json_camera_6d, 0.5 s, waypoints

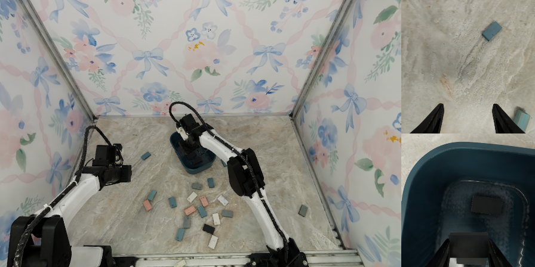R -64 69 1049, -28 30 91, 81 -44 39, 44. L -328 167 899, -1 15 99, 100 -1 1, 56. Camera 907, 0 -63 -78
{"right": {"position": [-0.064, 0.069, 1.049], "rotation": [-0.522, -0.845, 0.114, 0.806, -0.445, 0.390], "gripper": 0.044}, "left": {"position": [-0.328, 0.167, 0.899], "rotation": [-0.009, -0.988, 0.155, 1.000, -0.007, 0.013], "gripper": 0.056}}

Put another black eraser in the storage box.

{"right": {"position": [-0.061, 0.077, 1.073], "rotation": [-0.498, -0.862, 0.099, 0.825, -0.435, 0.362], "gripper": 0.033}, "left": {"position": [-0.328, 0.167, 0.899], "rotation": [-0.010, -0.988, 0.155, 1.000, -0.008, 0.014], "gripper": 0.057}}
